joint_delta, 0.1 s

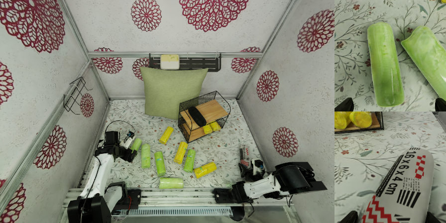R joints -84 101 21 -23 -69 -103, 168 -433 20, 93 15 -34, 16 -99 -1, 74. L joints 8 59 37 -45 17 33, 229 285 97, 41 -24 -88, -49 -87 1, 92. Camera -115 61 898, 63 -1 -78, -1 -100 0

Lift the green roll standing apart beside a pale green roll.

R500500500500498500460 L500500500500500500501
